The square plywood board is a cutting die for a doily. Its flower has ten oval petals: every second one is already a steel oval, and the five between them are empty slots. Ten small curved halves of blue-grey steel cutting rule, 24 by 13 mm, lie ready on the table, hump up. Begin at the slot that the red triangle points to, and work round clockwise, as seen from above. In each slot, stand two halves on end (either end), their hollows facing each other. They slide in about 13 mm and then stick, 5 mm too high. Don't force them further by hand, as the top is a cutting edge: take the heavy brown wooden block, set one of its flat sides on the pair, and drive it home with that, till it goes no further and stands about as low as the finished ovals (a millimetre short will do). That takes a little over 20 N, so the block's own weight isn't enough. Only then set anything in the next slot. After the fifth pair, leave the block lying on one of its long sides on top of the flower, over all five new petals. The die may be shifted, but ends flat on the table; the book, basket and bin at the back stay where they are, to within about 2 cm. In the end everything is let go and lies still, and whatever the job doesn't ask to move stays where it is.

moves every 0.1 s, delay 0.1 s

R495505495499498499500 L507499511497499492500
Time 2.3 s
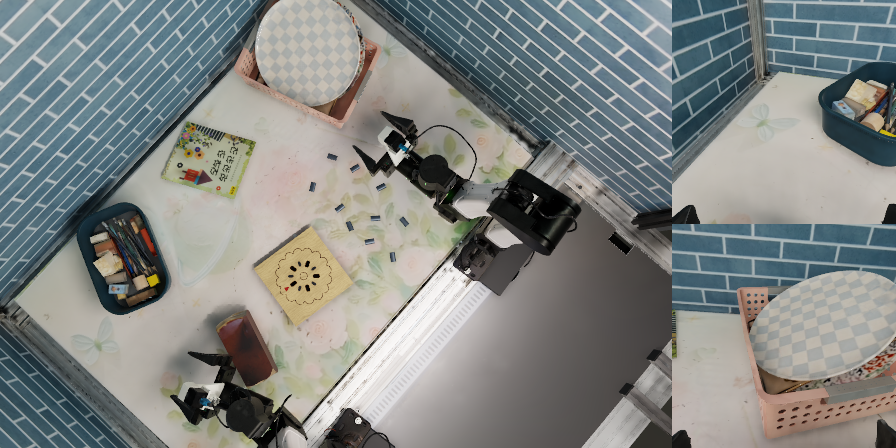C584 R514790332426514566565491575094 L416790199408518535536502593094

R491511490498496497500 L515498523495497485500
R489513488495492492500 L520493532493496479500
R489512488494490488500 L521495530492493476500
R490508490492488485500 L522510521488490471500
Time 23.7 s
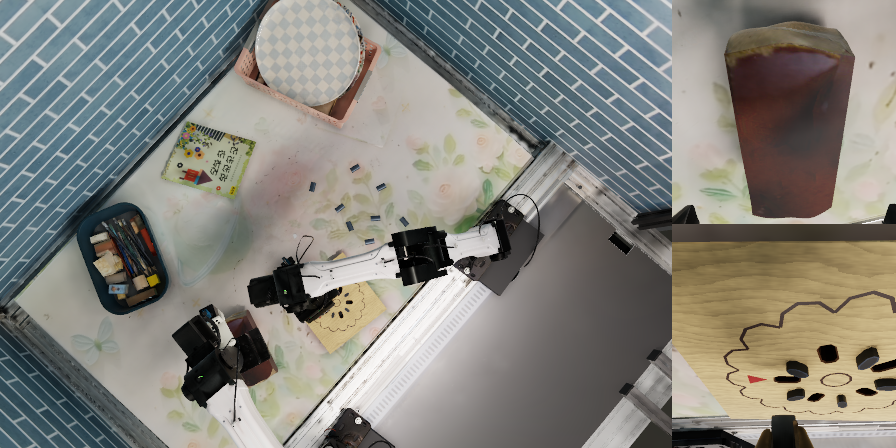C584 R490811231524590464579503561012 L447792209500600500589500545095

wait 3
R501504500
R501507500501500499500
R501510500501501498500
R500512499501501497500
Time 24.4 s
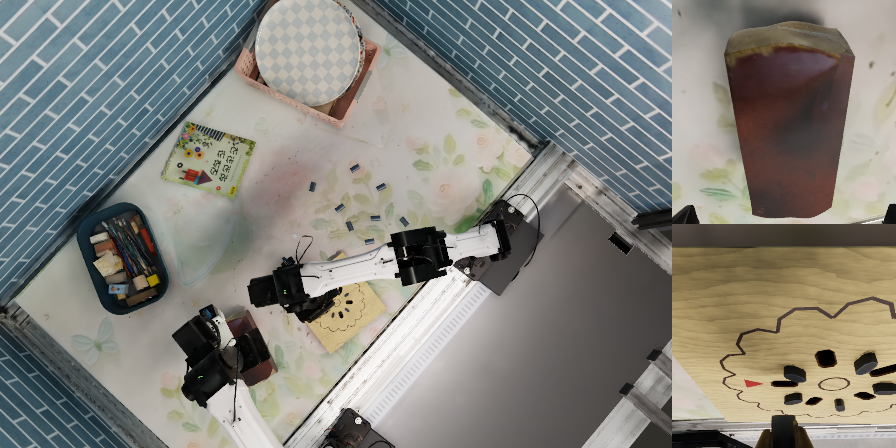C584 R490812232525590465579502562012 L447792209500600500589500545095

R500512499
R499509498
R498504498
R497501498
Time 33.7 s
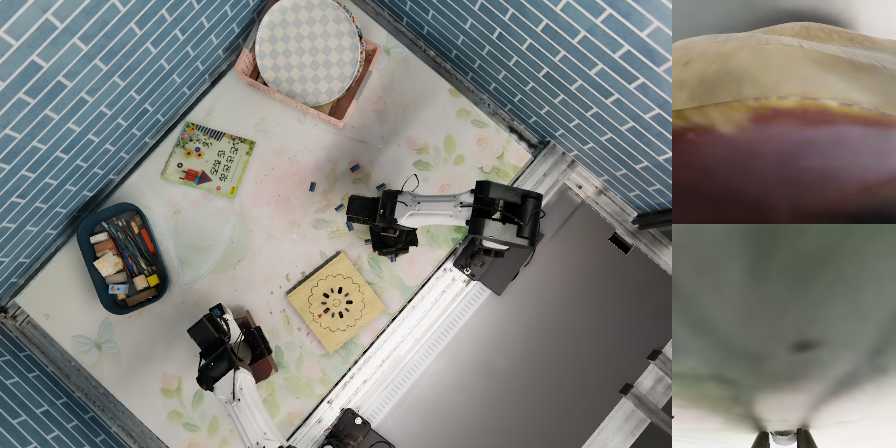C584 R531824263506589456599500513014 L447813209500600500588500548075

R503503501501500499495 L499502500
R502503501501500499495 L500503500
R502502501501500499495 L500502500
R502502501501500499495 L501503499
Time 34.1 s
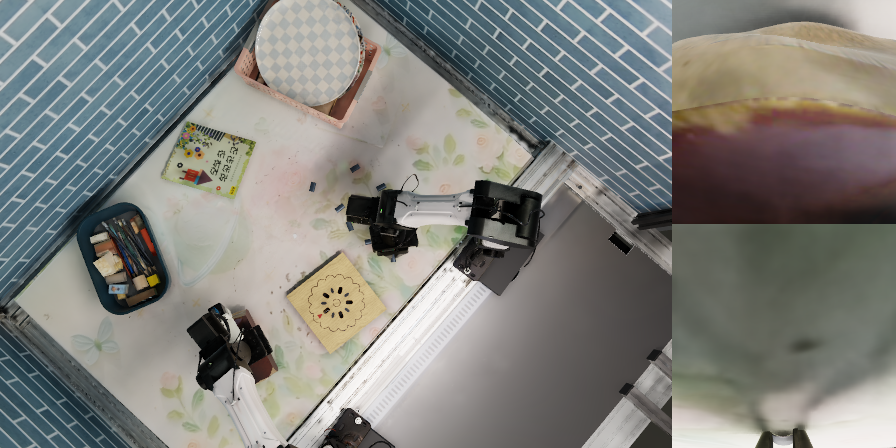C584 R531824263506589455599500513011 L447813210500600500587500549075

R495489502503500506508 L501487499
R487476504504500514500 L501472499
R488477504504500513500 L500473500
R487479503502500511500 L501474499
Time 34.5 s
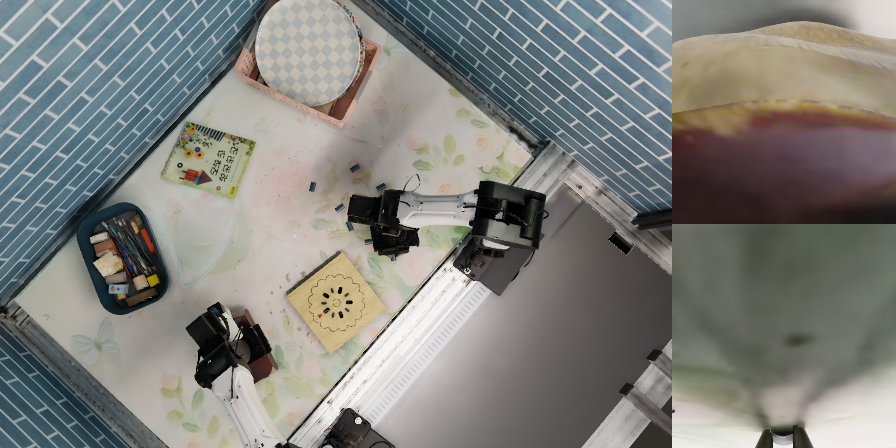C584 R530822264503591458599503513012 L447813210502600498586499551075

R492488500501500506500 L500475499502502502490
R494492500500500504500 L499475500503502502490
R494492499500500504500 L499475500503502502490
R494492500500500504500 L500475500503502502490
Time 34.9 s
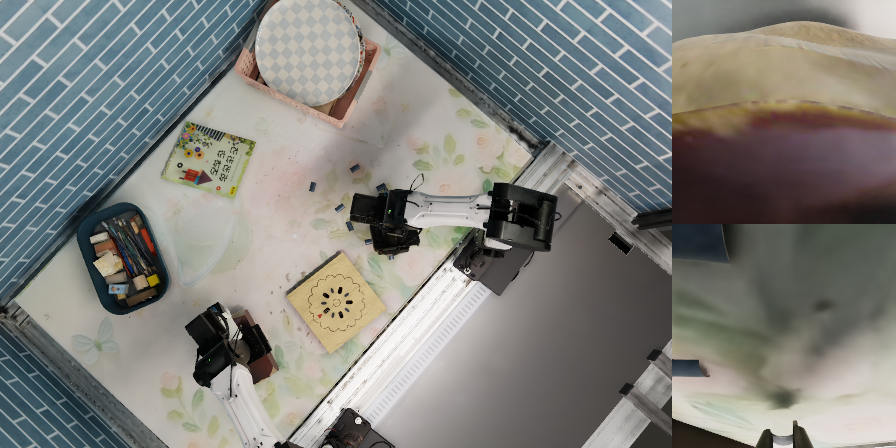C584 R529820265499591459599507513012 L447813209503600497586499551075

R494492499500500504500 L498476502503502503490
R494493500500500504500 L496478504504502504490
R495494500 L495481506505502505490
R496496500 L495487506505502504490
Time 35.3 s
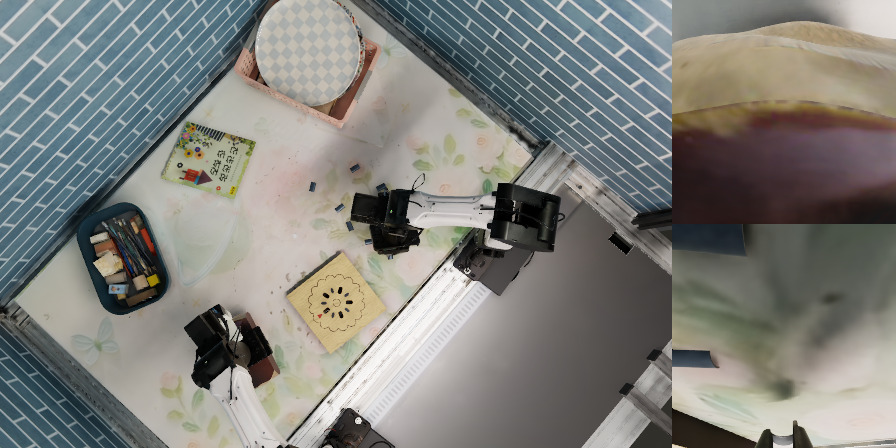C584 R529819265497591459599509513012 L448809209504600496586499551075

R497498499 L497494504503501502490
R498498499 L498501502
L499503501
L499503501
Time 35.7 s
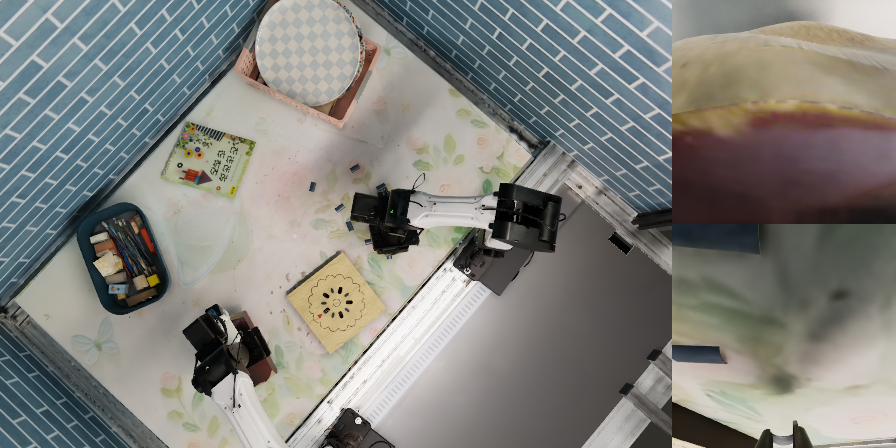C584 R528818265496591460599510513012 L447806209501600499587499550075

L499503501
L499503501
L499503501
L499503501
L499503501
L500503501
L500503500
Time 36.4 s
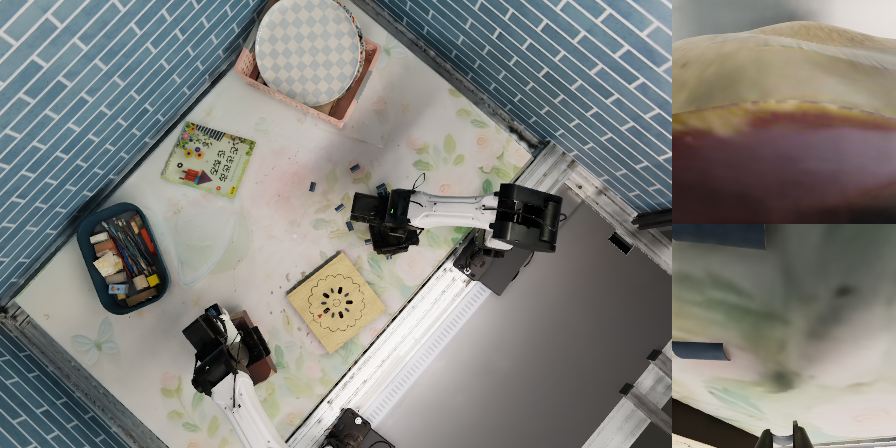C584 R528818265496591459599511513012 L447806210501600500587500550075

L500503499
L500503499
L501503499
R500493500505499503500 L510498488499499500490
R499485501510498506500 L518494476499497500490
R500485502511498507500 L520492474499497500490
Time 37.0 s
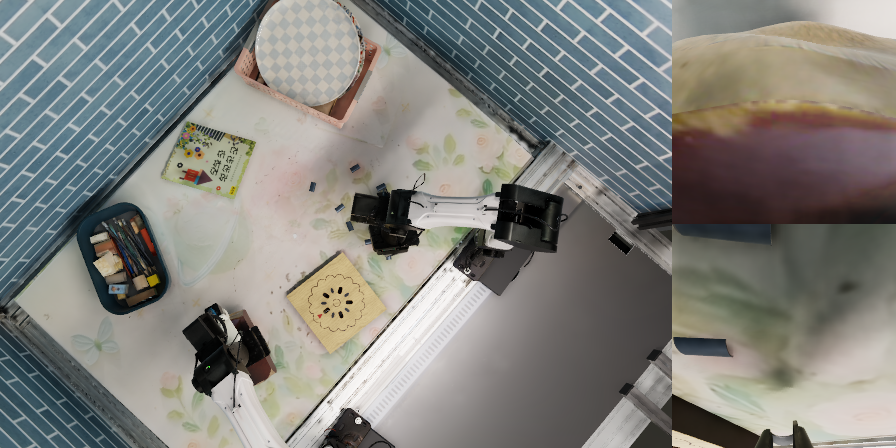C584 R527817264494592460598513514012 L448807209501600500587500550075

R500486502514497506500 L525483468500496500490
R501489502516497504500 L525478468501495501490
R501491501516497503500 L523481470501494501490
R494489498519495504500 L518487477500495500490
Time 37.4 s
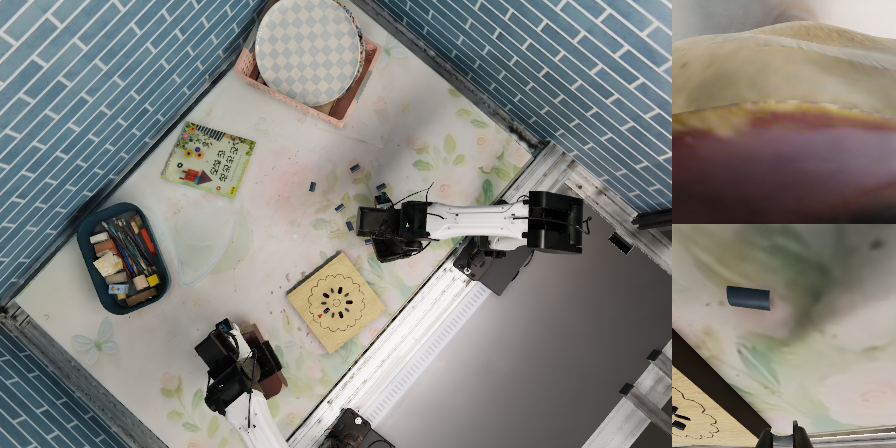C584 R526810262487594470595520522012 L454803201500600500586500551075

R487488495523494504500 L511494485499496499490
R482492490526492503500 L506499491499497499490
R479497490528493502500 L503500495
R479505491530495501500 L502499496
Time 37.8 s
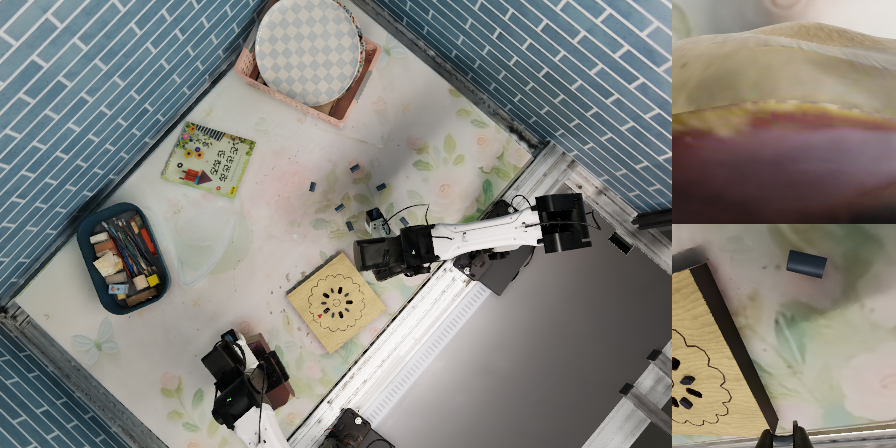C584 R522805256483597485590521538012 L458801197501600499585500552075

R480507492531496502500 L502499496
R478506492532497505500 L502499496
R476503493532498507500 L501498497
R475503493532499510500 L500498498
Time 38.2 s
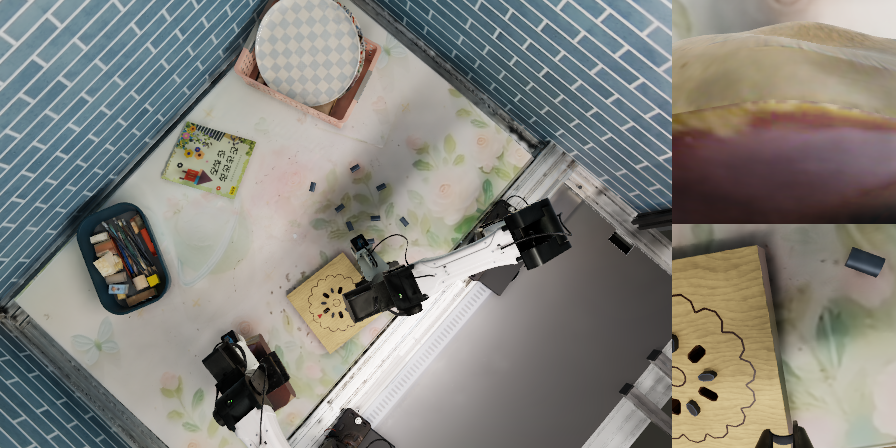C584 R516805247481598508585512552012 L458801197500600500584500554075

R474502494531499512500
R475501494531500514500
R474500494531500516500
R473499492530500518500
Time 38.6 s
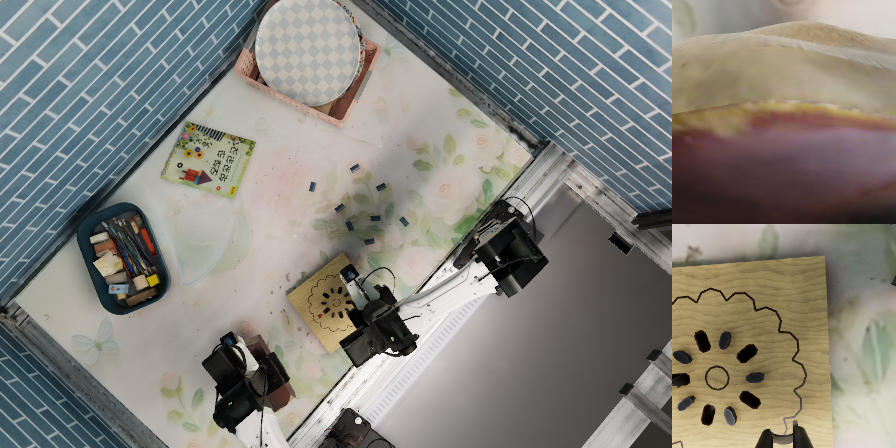C584 R509806239471591531581506559012 L458801196500600500584500554075

R473498492530499519500
R473497492529499520500
R475496494527499520500
R480496499522500517500
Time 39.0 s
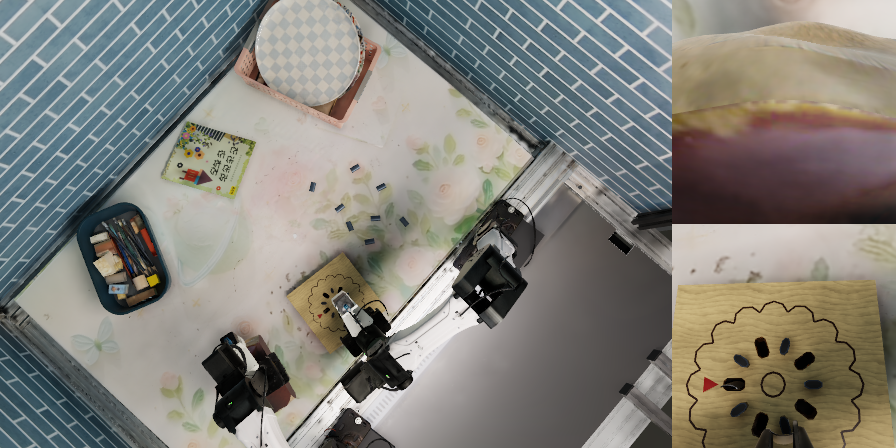C584 R502806232456576548577505563012 L458801196500600500584500554075

R484499502518500514500
R487502503515500510500
R488505502513500508500
R490506501512500506500
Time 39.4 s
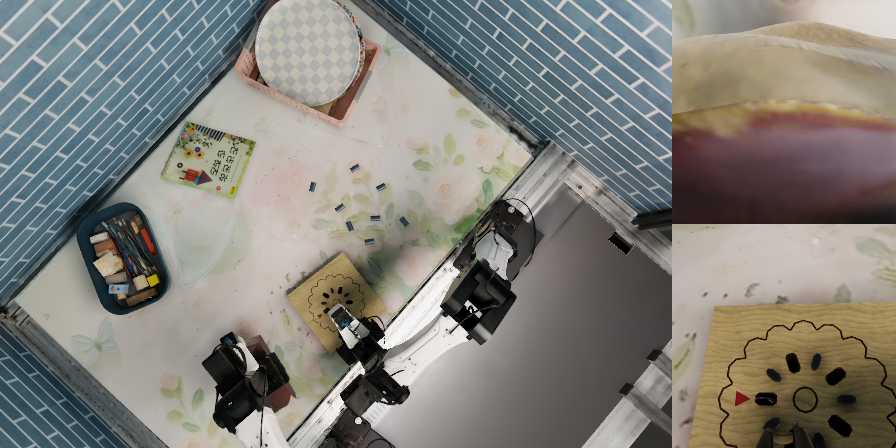C584 R497806229448565556576506564012 L458801196500600500584500554075

R492506501511500505500
R493506501511500505500
R494506501511499504500
R494507501511499504500
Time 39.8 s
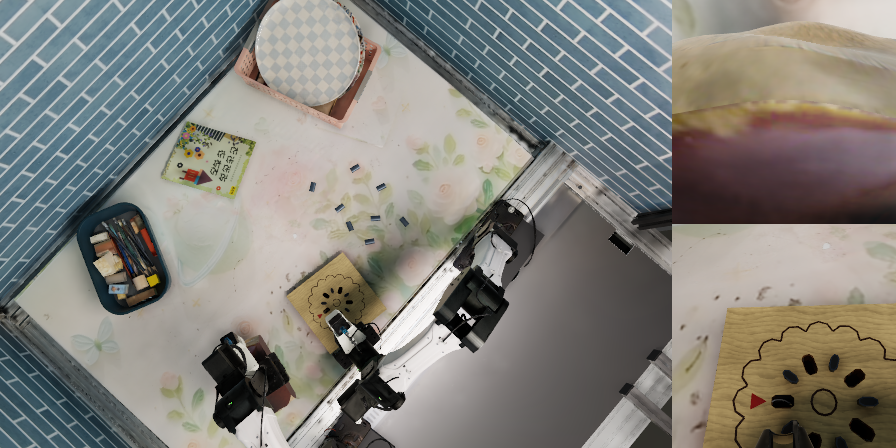C584 R495808227446561558576507564012 L458801196500600500584500554075

R496506503510499503500
R497504505509500503500
R498503506509500503500
R498503507508500502500
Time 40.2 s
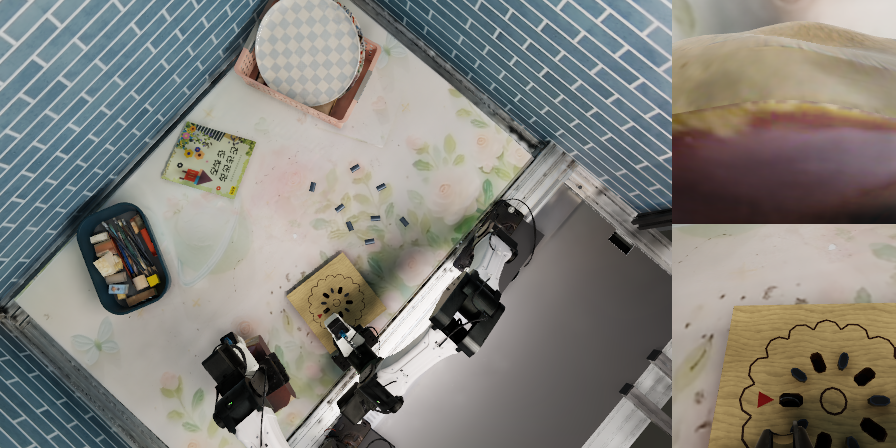C584 R494809226445559559576506565012 L458801196500600500584500554075

R499504507508499502500
R499504507508499502500
R500504506507499501500
R500504505506500500500
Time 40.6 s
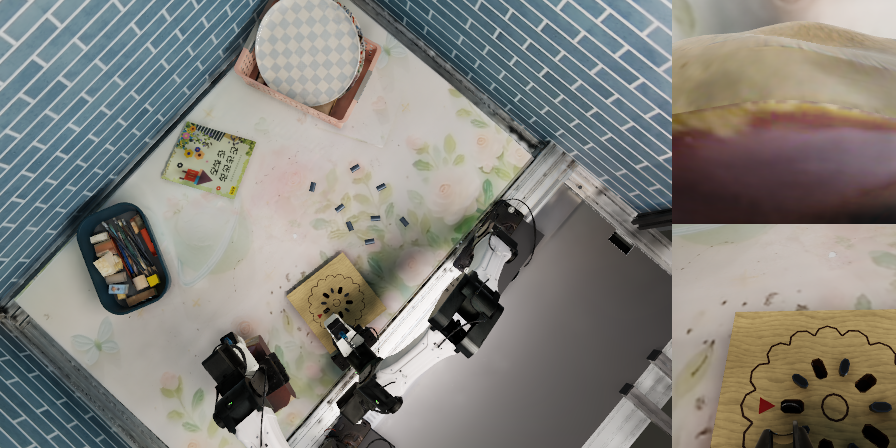C584 R493809226443556561576506565012 L458801196500600500584500554075

R501502504503500500500
R501501502
hold
hold
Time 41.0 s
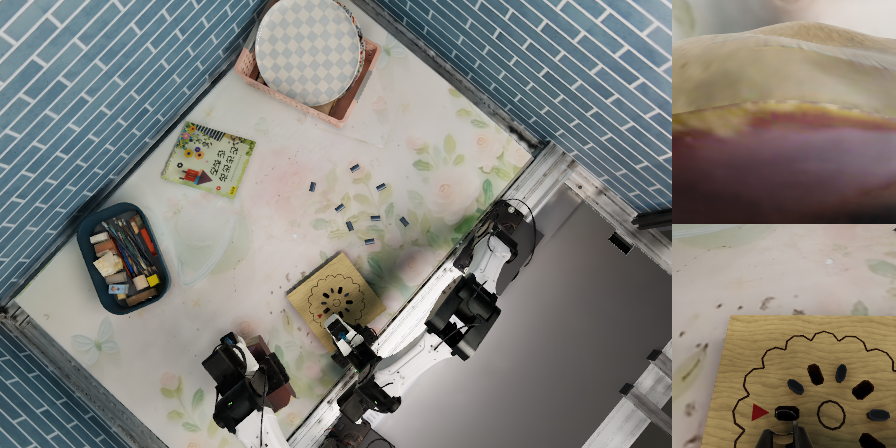C584 R493810227443553563575503566012 L458801196500600500584500554075

hold
R499503503500501499500
R496507505501502499500
R495509506501502499500
R495509505
R495508504501502499500
R494507504
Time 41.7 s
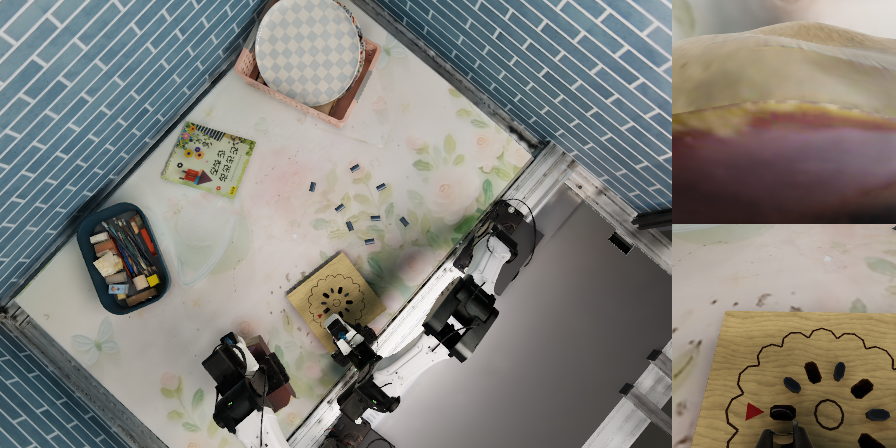C584 R494812228444553564576501566012 L458801196500600500584500554075

R493506504
R492504505499503500500
R491502505499503500500
R491501504499503501500
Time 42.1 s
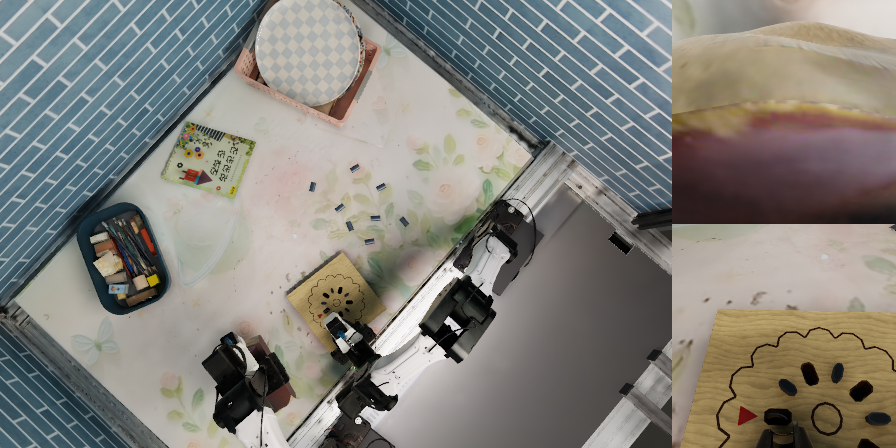C584 R493813229445553565576499565012 L458801196500600500584500554075

R492502504
R493502503
R493502503
R493502502
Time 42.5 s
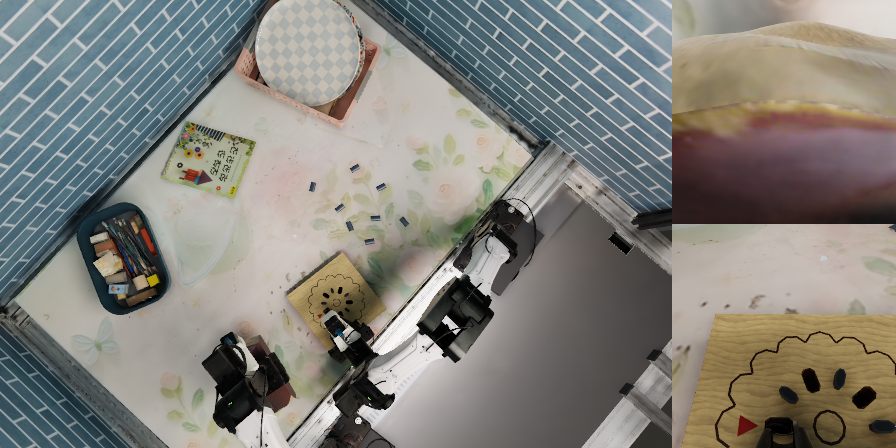C584 R493813230446553566577499564012 L458801196500600500584500554075

R494502502
R494501501
R494501501
R494501501
R494501501
R496500500
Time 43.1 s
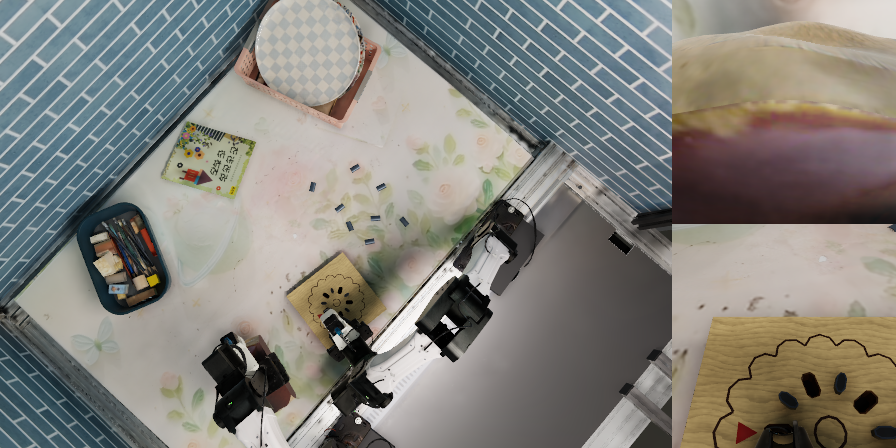C584 R492814231447553566578500563012 L458801196500600500584500554075

R498499499
hold
hold
hold
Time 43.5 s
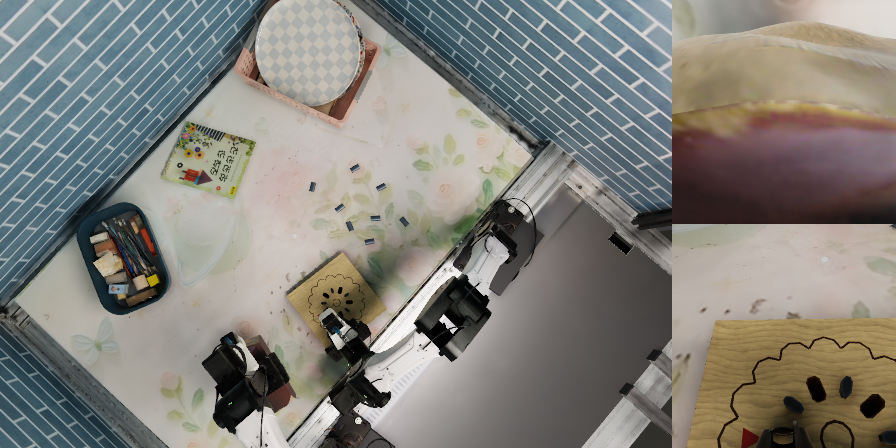C584 R491814231446553566578501563012 L458801196500600500584500554075

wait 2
R500501500500500499500
R501502500
R501504501
R502505501501501498500
R502506502
R502507502
R503505503
R503504503
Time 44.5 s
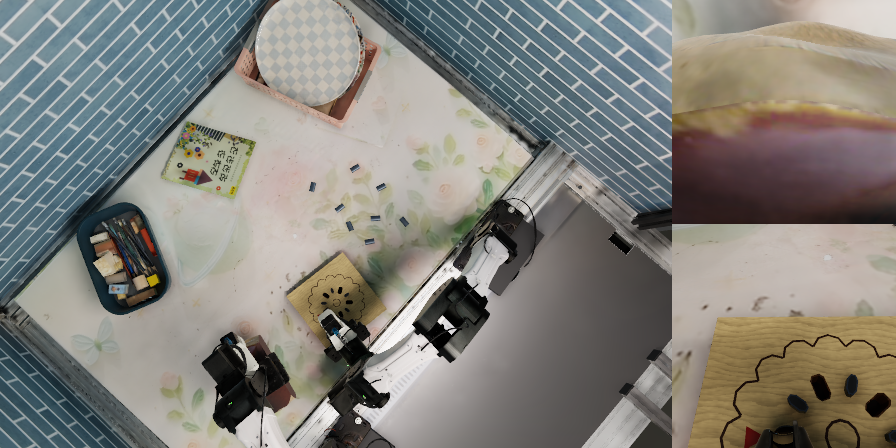C584 R491815230447553566578500563012 L458801196500600500584500554075

R503504503
R503504503
R503504503
R503504503
R503504503
R503504502
R503504502
R503503502
R503503502
R503503502
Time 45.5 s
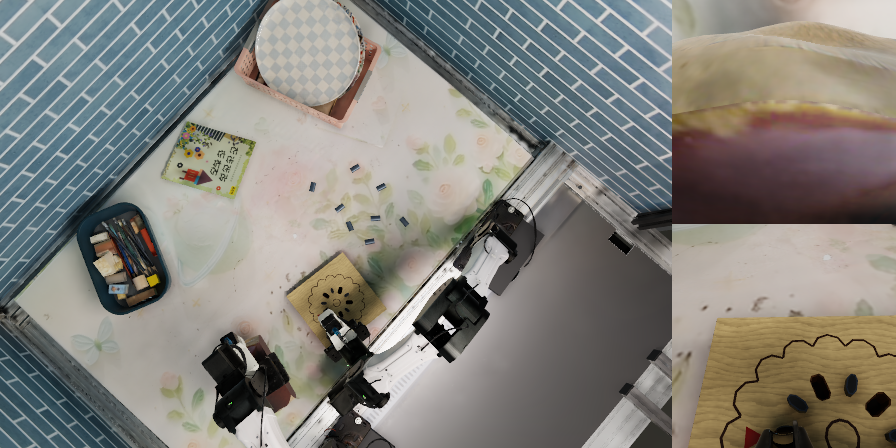C584 R491815230446552566578501562012 L458801196500600500584500554075

R503503502
R503503502
R503503502
R502503502
R502503502
R502499502
R502494501
R502495501
R501494500
R500494500
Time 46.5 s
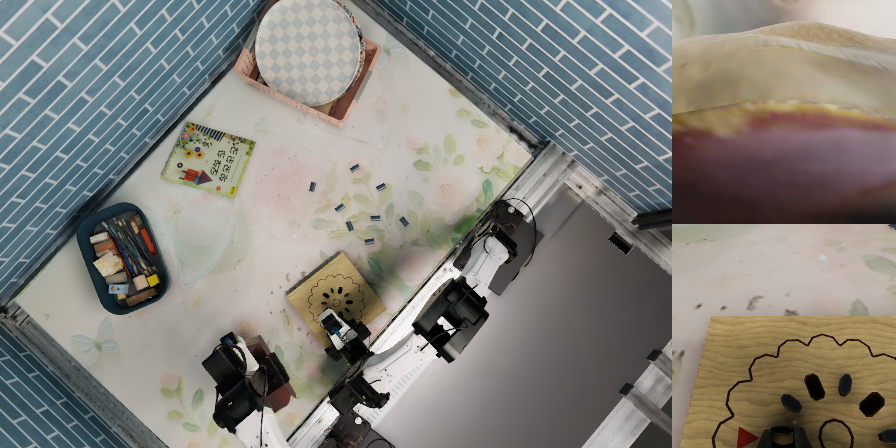C584 R491815231448553567578499562012 L458801196500600500584500554075

R500494499
R500494499
R500494500
R500494499
R500494499
R500494499
R500494499
R500494500
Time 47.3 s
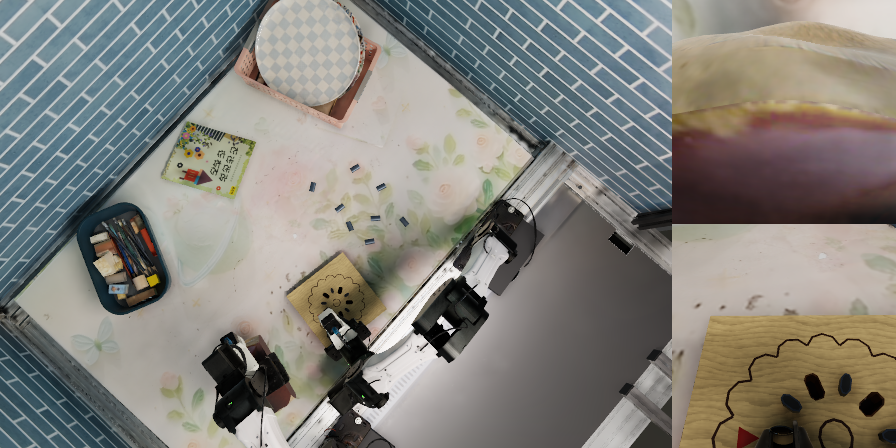C584 R491815231448553567578499562012 L458801196500600500584500554075

R499494499
R499494499
R499495499
R499495499
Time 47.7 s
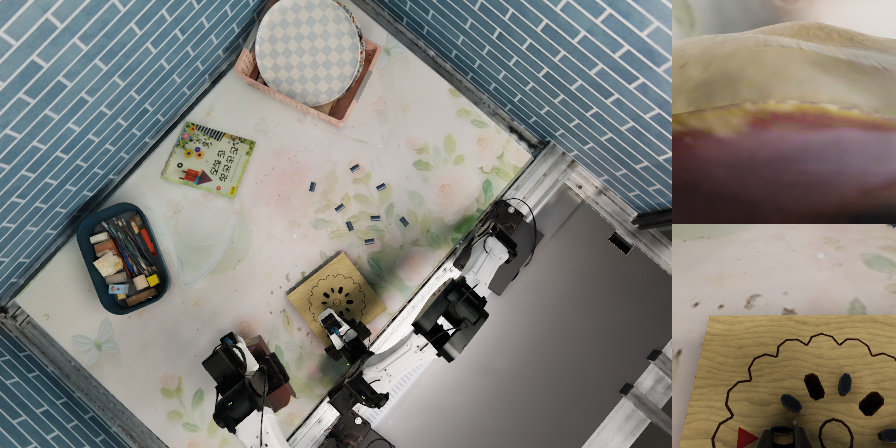C584 R491815231449554567579498562012 L458801196500600500584500554075

R498495499
R498495499
R498495499
R498495499
R498495499
R498496499499499503500
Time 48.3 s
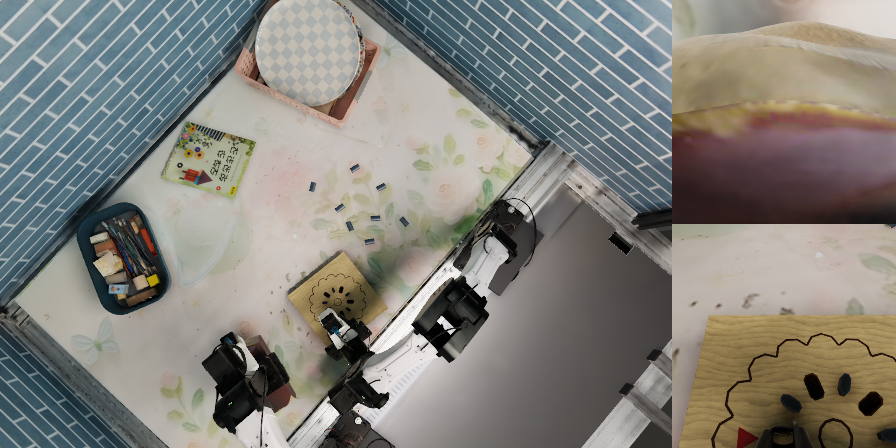C584 R492815231449554567579497562012 L458801196500600500584500554075

R497496498499499503500
R495500497498499504500
R495503496498499503500
R495504496499499503500
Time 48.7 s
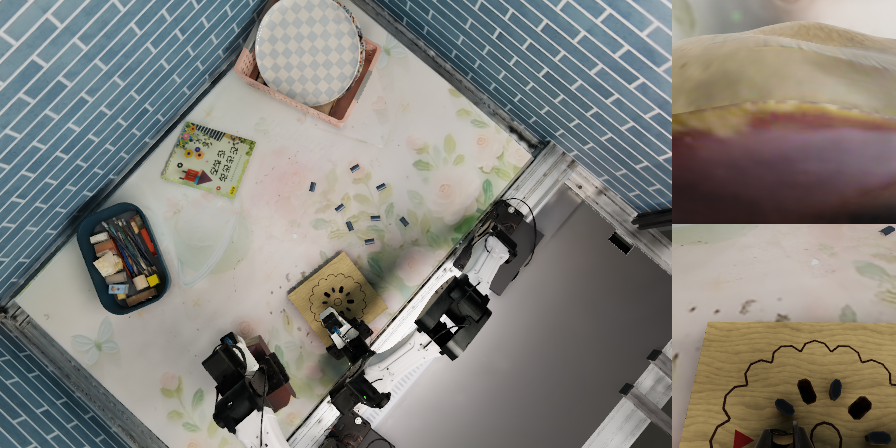C584 R492813232449554567578496562012 L458801196500600500584500554075

R496503497499500503500
R497503498
R498503499
R499503499
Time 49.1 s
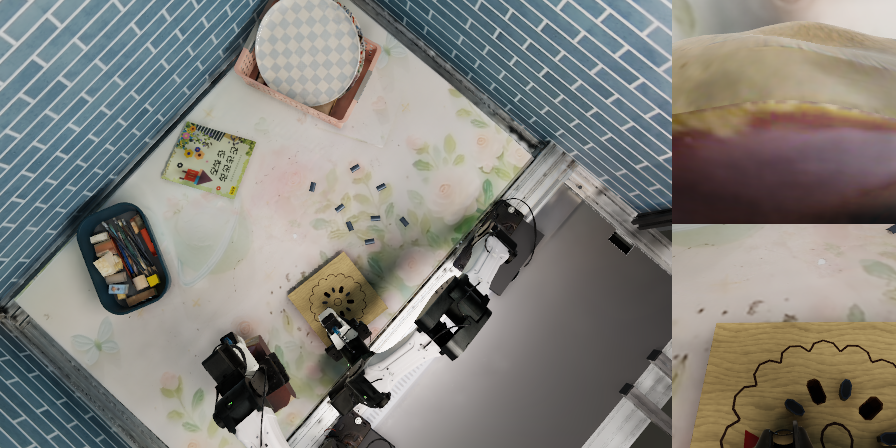C584 R491813231447553566578499562012 L458801196500600500584500554075

R500503500
R501503500
R501503500
R501503500
R501503500
R501503500
R501503500
R500501500
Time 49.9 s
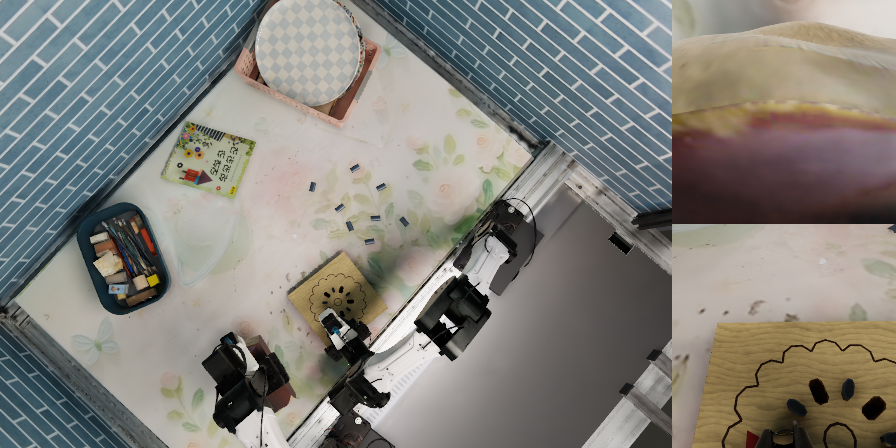C584 R491813231447553566578500562012 L458801196500600500584500554075

hold
hold
hold
hold
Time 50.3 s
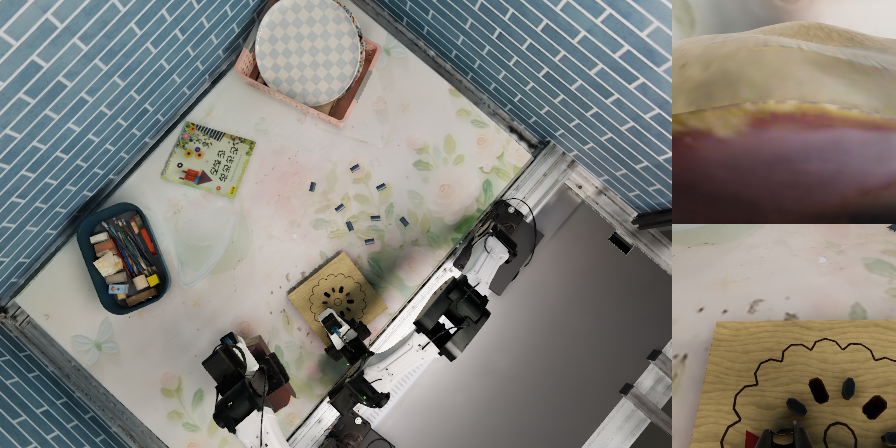C584 R491814231448553567578499562012 L458801196500600500584500554075

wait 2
R501500499
R502500499
R502502499500499499500
R501504500
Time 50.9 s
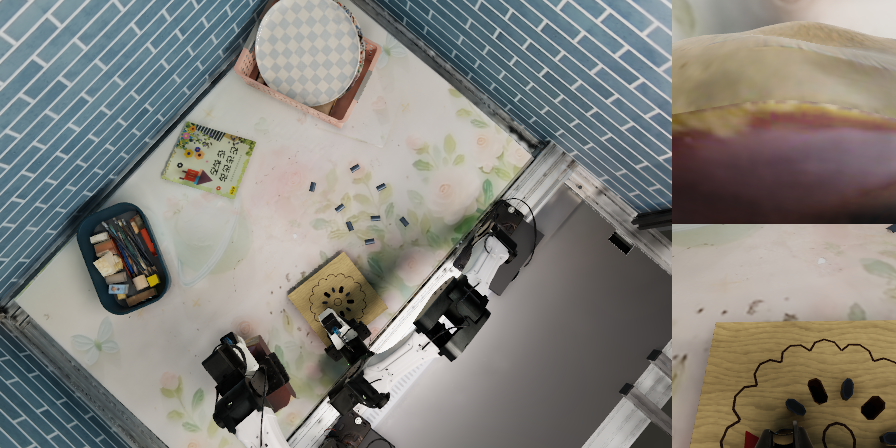C584 R491813231448553567578499562012 L458801196500600500584500554075

R501505501501499499500
R502506501
R502507501
R502508501502499498500
R502508501
R502507501
R501504501
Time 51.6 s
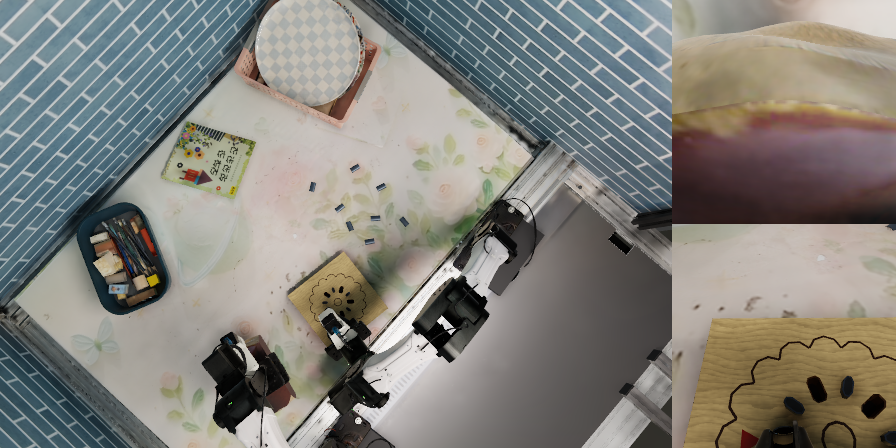C584 R491815231448553567578498562012 L458801196500600500584500554075

R501503501
R501503501
R501503501
R501503501
R501502501
R501502501
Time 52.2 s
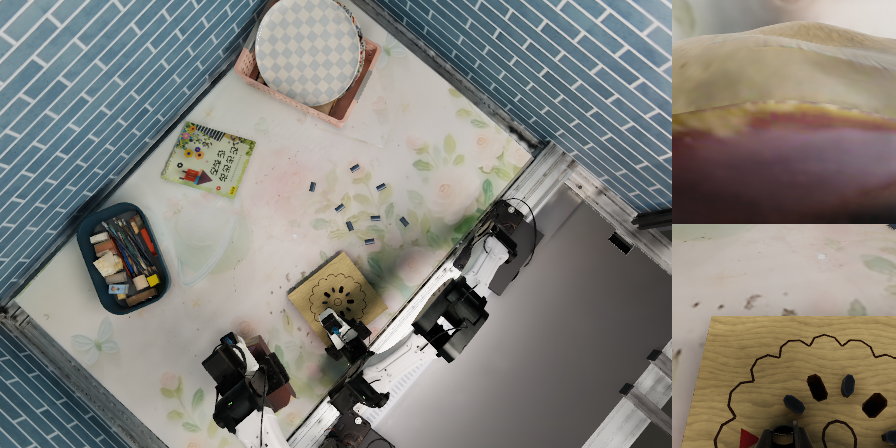C584 R492815231448553567578497562012 L458801196500600500584500554075

hold
hold
hold
hold
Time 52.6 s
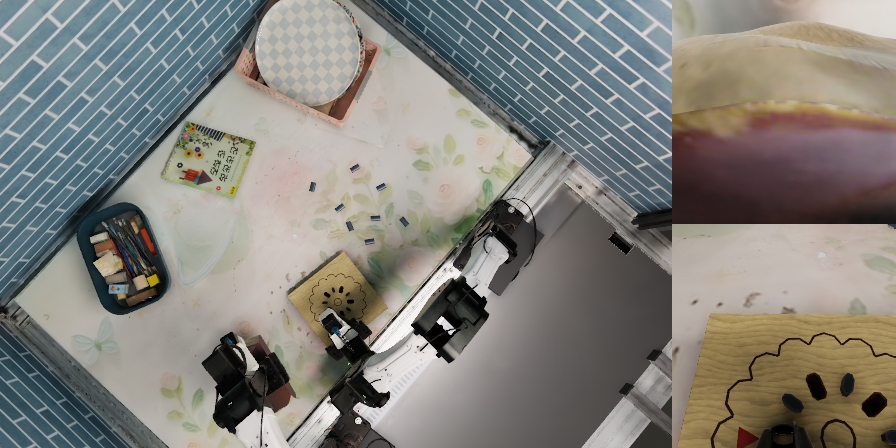C584 R492816231448553567578497563012 L458801196500600500584500554075

R500500500500500500514
R500500500500500500512
R500500500500501500507
hold
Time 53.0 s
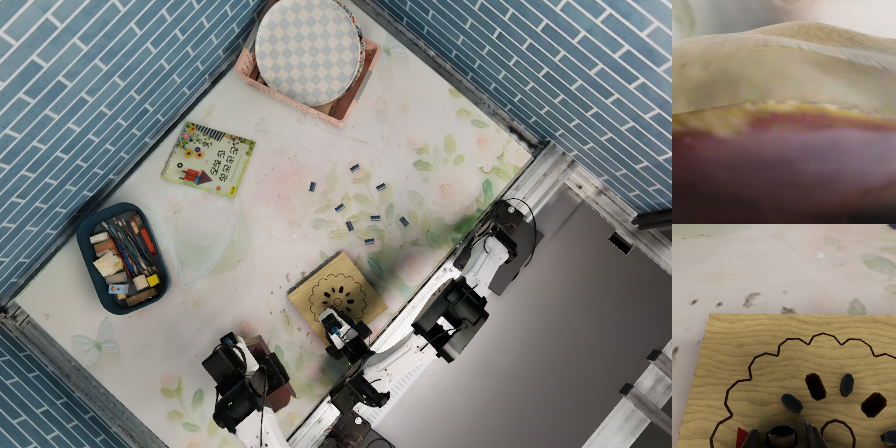C584 R492816231448553567578497563024 L458801196500600500584500554075

hold
R500498499
R501493496498499501500
R503490493498498502500
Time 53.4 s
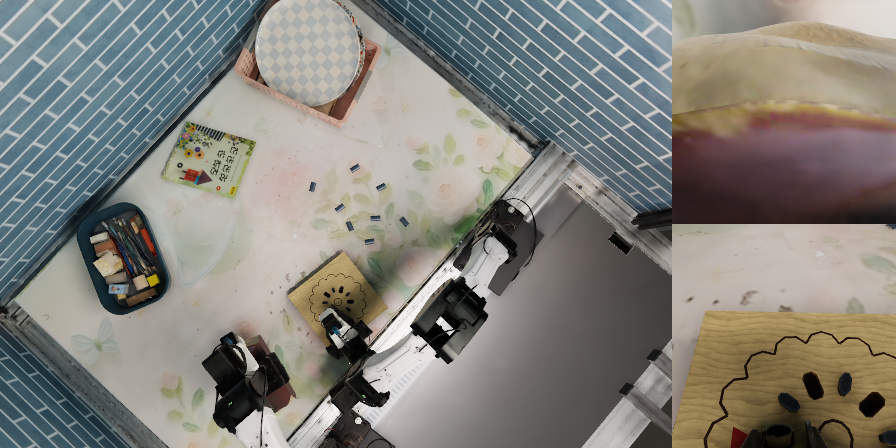C584 R492816232449553568578495563024 L458801196500600500584500554075

R505485490497497503500
R508479487496496504500
R506479490496497504500
R503480494496498504500
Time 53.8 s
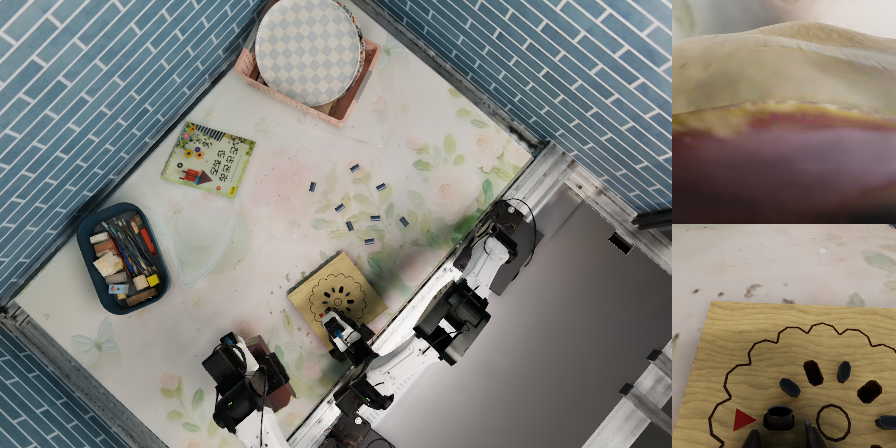C584 R494816229447553566576495565024 L458801196500600500584500554075

R500484497496500503500
R500487499497500503500
R500488499497500502500
R500488499497500502500
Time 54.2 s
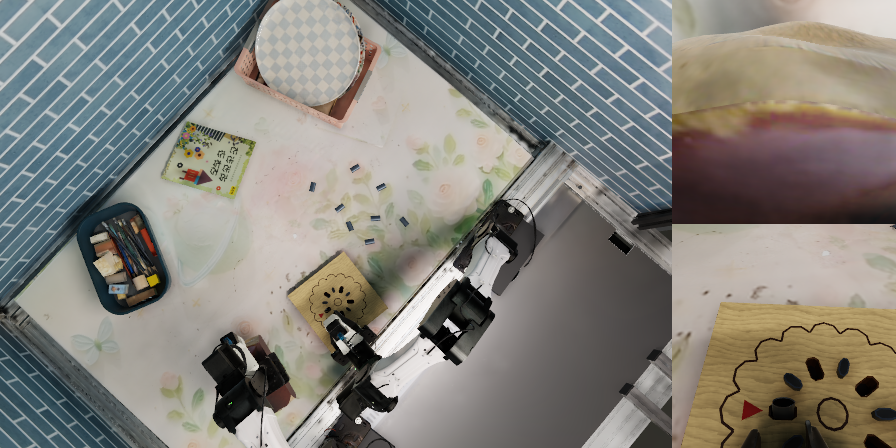C584 R494814228445553565575497566024 L458801196500600500584500554075

R500489499497500502500
R500493499
R501498500
R501502500
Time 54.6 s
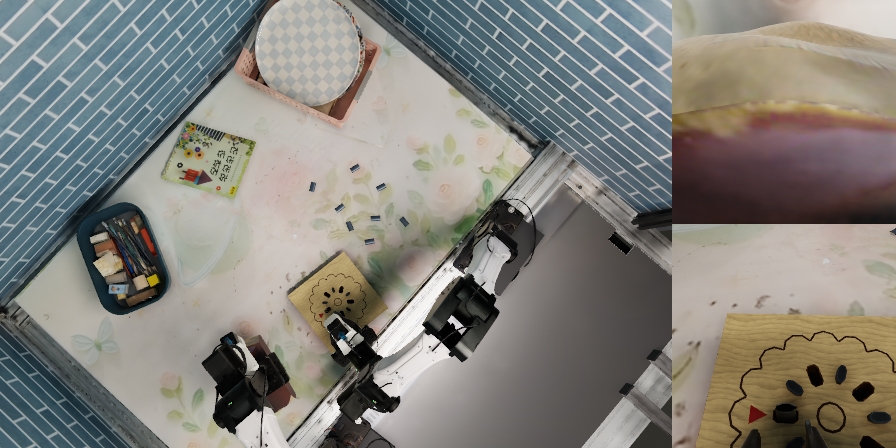C584 R494811228444553564575500566024 L458801196500600500584500554075

R501503500
R500502499
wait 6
R503499507498498492500
R507497514496495484500
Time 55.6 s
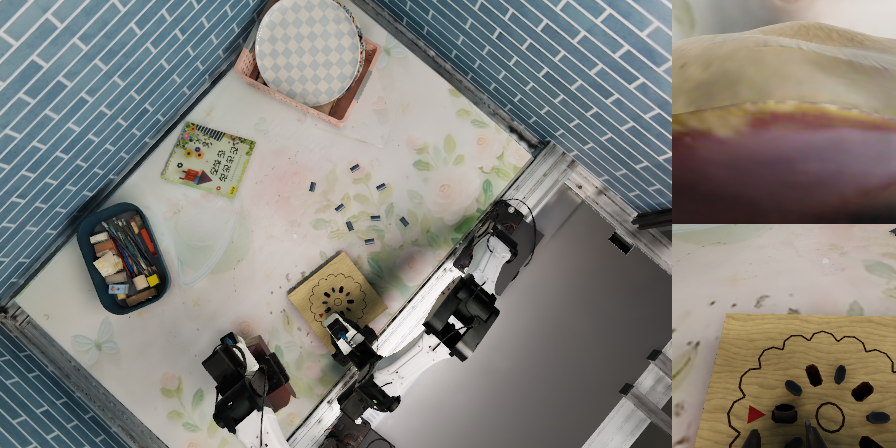C584 R494811228444553564575500566024 L458801196500600500584500554075

R510496521495493478500
R509494524493491475500
R508497524492489474500
R511503523491486473500
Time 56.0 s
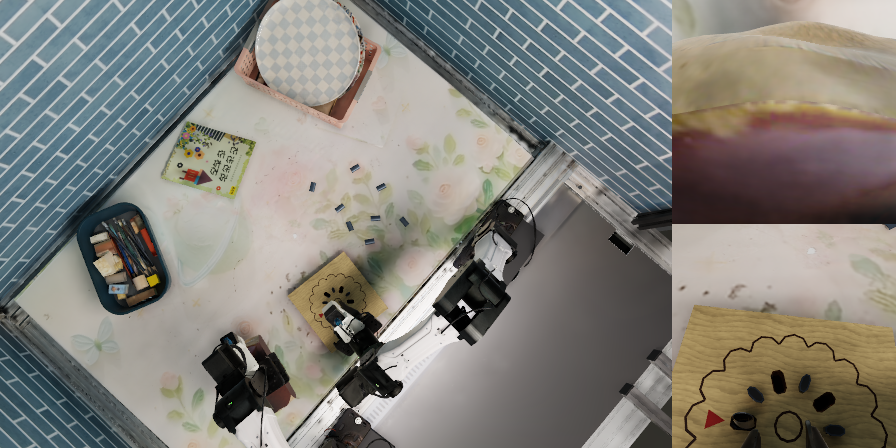C584 R497809235452566559571489570024 L458801196500600500584500554075

R512506521490484474500
R512505520488482475500
R511504520486480478500 L510500510
R511503520485479480500 L520500520501500499490
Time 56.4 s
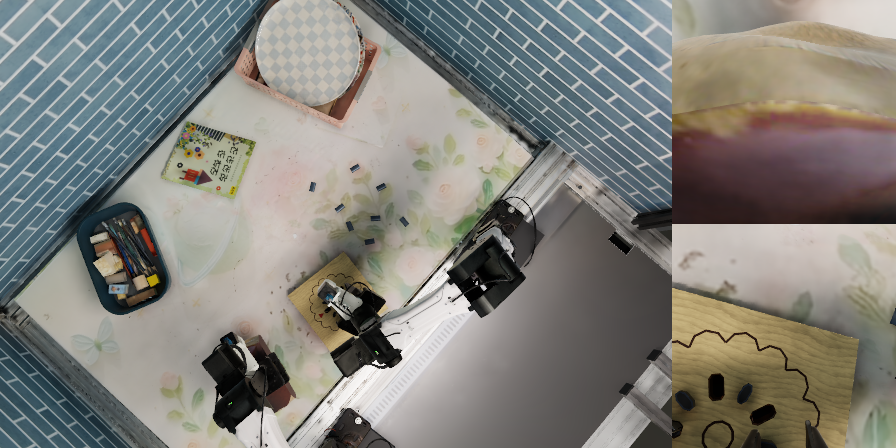C584 R502810245465581547558479578024 L458801196500600500584500554075

R510503517485479483500 L530501529502500499490
R507503513485479487500 L535501535504499498490
R506503509485480490500 L532501534504496498490
R506502510485480493500 L530501534504495498490
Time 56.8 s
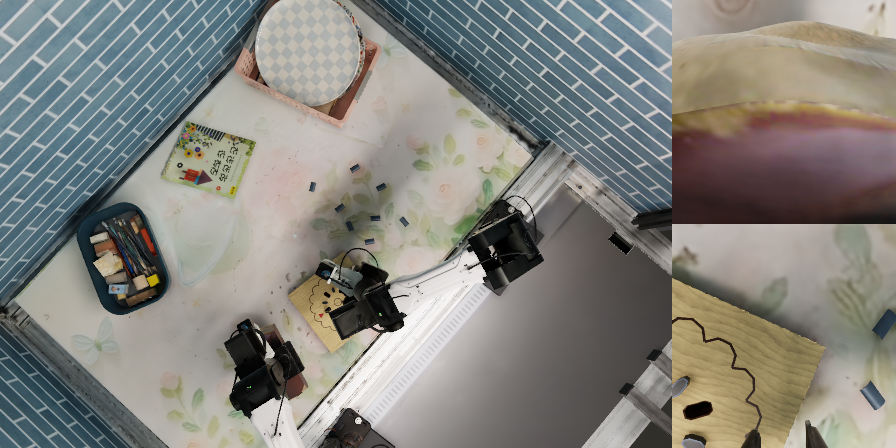C584 R506811254474591532542481589024 L467801204500600500586500550075

R505501511485480495500 L529500535504494499490
R504500511485480497500 L529500534505495499490
R503499512485480499500 L531500536505495499490
R503499512485479501500 L531500536505495498490
